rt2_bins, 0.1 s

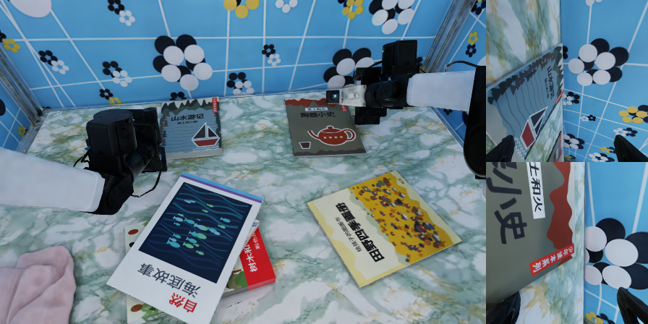R 644 -335 47, 76 6 -64, 65 -5 76, 93. L 516 175 97, 93 -14 -35, 35 -1 94, 93. Camera 21 3 542, 65 -2 -76, -7 -100 -3

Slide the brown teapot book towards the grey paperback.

0 131 137 128 128 128 128 1 128 128 128 128 128 128 1
